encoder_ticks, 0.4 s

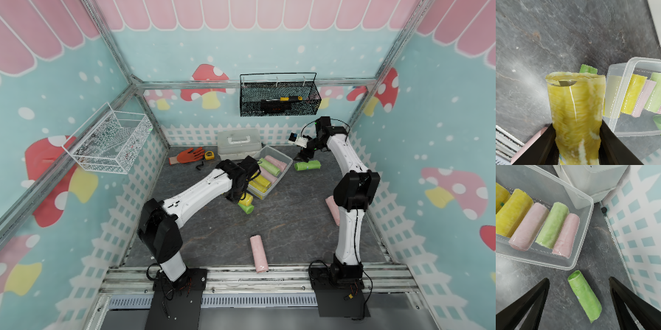R joints 1 133 132 -65 -25 -67, 539 -225 161, 37 43 -83, 91 -35 22, 84. L joints -42 102 91 -70 -12 -100, 298 92 147, 24 7 -97, 85 -50 18, 43. Camera -54 42 797, 62 -1 -78, -1 -100 0
2063,3562,3554,1310,1759,1289,84,1573,3214,3083,1252,1910,914,43

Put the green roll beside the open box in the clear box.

1973,3587,3603,1231,1697,1051,86,1570,3367,3344,1203,1874,960,24
